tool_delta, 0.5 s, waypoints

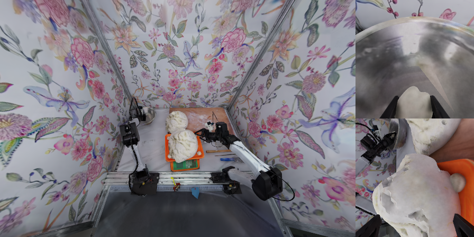R 162 688 386, -80 49 33, 54 84 6, 92. L -372 824 701, 5 63 77, 100 0 -6, 37. Camera 893, 0 78 63, 100 0 0

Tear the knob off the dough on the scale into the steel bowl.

R500500500500500500501 L502500500500500500519
